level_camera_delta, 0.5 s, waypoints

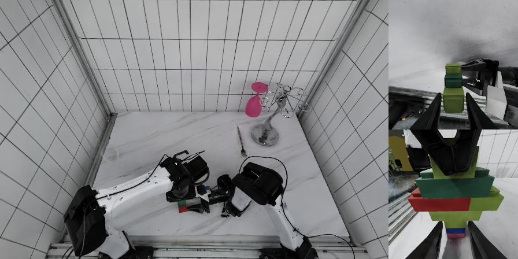R -34 856 315, -98 11 -18, -18 3 98, 46. L -53 760 310, -3 99 16, 99 0 17, 41. Camera 893, 0 76 64, 100 0 0

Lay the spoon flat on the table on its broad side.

R497497501502500501499 L486433506499502499499
